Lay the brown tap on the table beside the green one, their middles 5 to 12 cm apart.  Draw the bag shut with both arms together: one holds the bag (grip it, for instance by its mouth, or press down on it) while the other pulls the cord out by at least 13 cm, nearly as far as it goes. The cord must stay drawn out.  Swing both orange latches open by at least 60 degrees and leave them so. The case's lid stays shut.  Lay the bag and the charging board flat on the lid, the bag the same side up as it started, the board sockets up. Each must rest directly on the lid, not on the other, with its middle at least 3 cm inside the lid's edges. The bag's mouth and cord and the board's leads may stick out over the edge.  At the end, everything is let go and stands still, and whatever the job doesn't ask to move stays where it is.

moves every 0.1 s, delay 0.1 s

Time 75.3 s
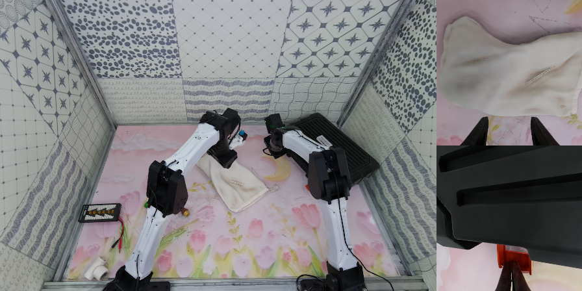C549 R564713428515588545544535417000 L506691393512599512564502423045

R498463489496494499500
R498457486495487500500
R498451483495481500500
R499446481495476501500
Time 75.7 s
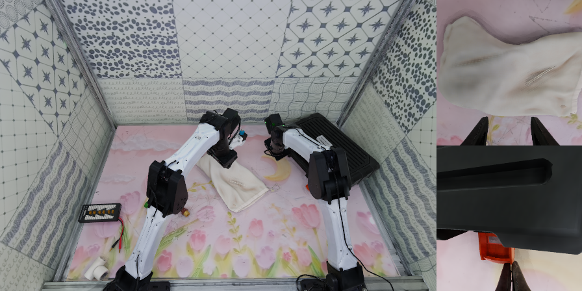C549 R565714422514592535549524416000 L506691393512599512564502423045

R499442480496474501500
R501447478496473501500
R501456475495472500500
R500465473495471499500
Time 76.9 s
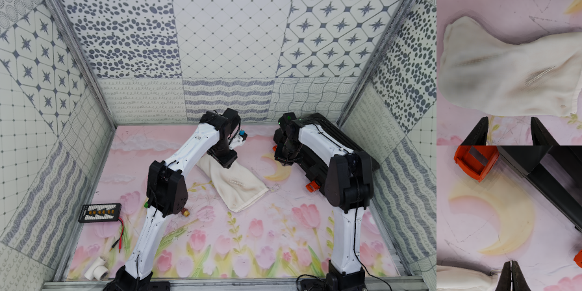C549 R567702397500599511594503467000 L506691393512599512564502423045

R500474474496471499500
R498475479498470500500
R496476483499470501500
R494477488501469501500
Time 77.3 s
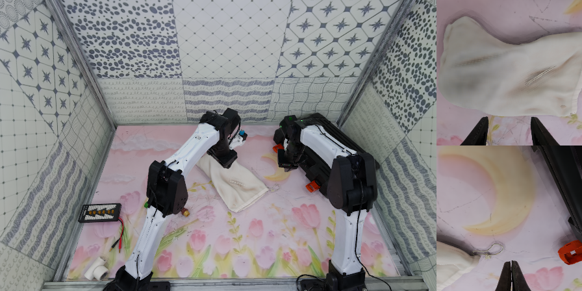C549 R568701390501600502600499492000 L506691393512599512564502423045

R494477493503469502500
R492477495504469502500
R491477496504468503500
R489477496504468503500
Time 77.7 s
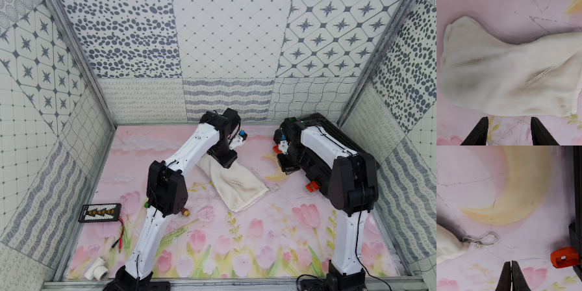C549 R569702387502600499598499518000 L506691393512599512564502423045

R488478496504468503500
R487478495504468503500
R487478496504468503500
R487478496504468503500
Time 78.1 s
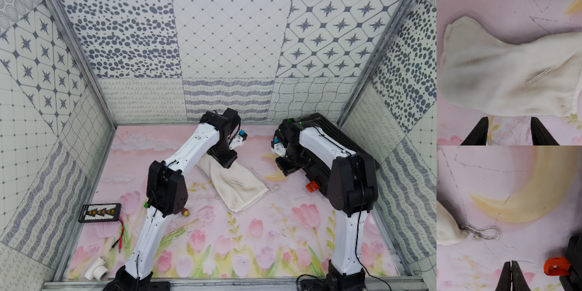C549 R567702386502600498590500544000 L506691393512599512564502423045

R487478497504468504500
R487479496504468504500
R487480496504468504500
R486480496504467504500
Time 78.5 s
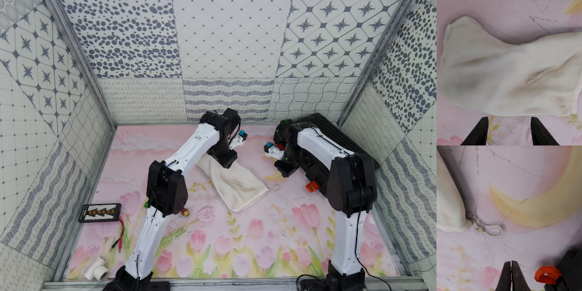C549 R566703384502600496574501567000 L506691393512599512564502423045

R485479497504467504500
R485479498504468504500
R486480498504468504500
R487481498504468504500
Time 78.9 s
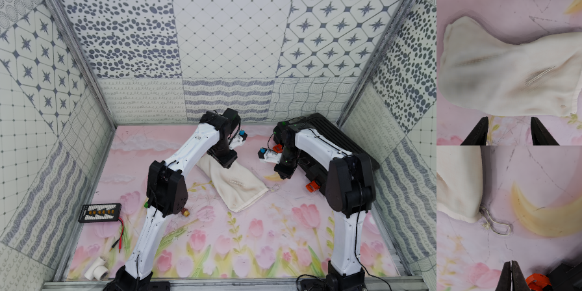C549 R564703383502600495553503585000 L506691393512599512564502423045

R487481497504468504500
R488481498504473504500
R488480499504478504500
R490479501505485504500
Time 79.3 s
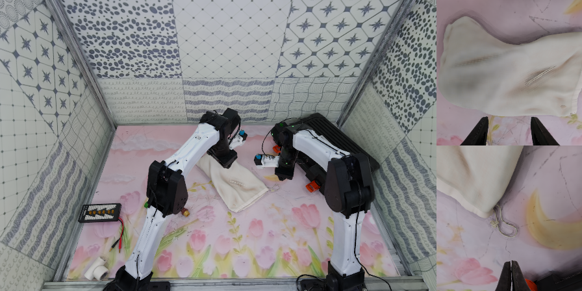C549 R563704382503600494529505595000 L506691393512599512564502423045

R491480501505490504500
R491479502505493504500
R491479502505495504500
R492479502505496504500
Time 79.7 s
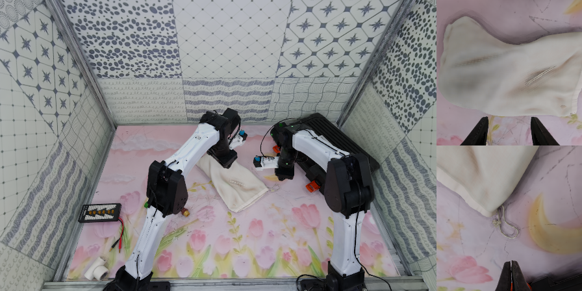C549 R562704382503600494522505597000 L506691393512599512564502423045

R492479502505496504500
R492481502504497503500
R494485501503498503500
R496492501
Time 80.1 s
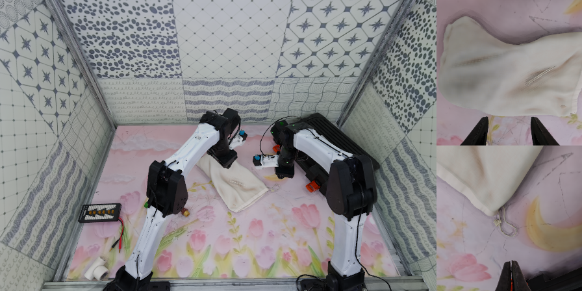C549 R561700382501600498519502598000 L506691393512599512564502423045

R499497500
hold
hold
hold
